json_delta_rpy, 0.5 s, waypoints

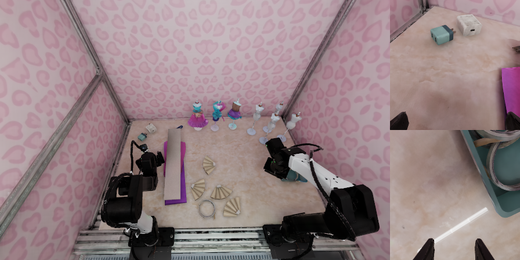R 259 -300 85, 18 -19 -97, -57 -82 5, 38. L 385 358 74, 84 26 -47, 34 -94 8, 93. Camera -105 90 878, 64 1 -77, -2 -100 -2

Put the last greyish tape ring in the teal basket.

{"right": {"position": {"x": -87.6, "y": 186.0, "z": -8.4}, "rotation": {"roll": 4.5, "pitch": 5.9, "yaw": 27.3}, "grip": 0.41}, "left": {"rotation": {"roll": 0.1, "pitch": 0.0, "yaw": 0.0}}}
